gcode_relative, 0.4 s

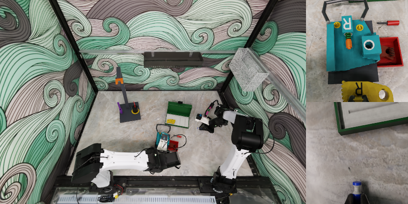R 350 -289 22, 13 51 -85, 93 -36 -7, 9. L 158 2 111, 64 -16 -75, -26 -97 -1, 10. Camera -123 49 879, 64 1 -77, 0 -100 0

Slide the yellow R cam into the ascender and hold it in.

T1 G91 G1 X-3.4 Y-20.8 Z-7.5 A0.1 B-0.2 C12.3 S0.0
T2 G91 G1 X0.4 Y0.1 Z0.0 A0.1 B-0.1 C-0.2 S0.0
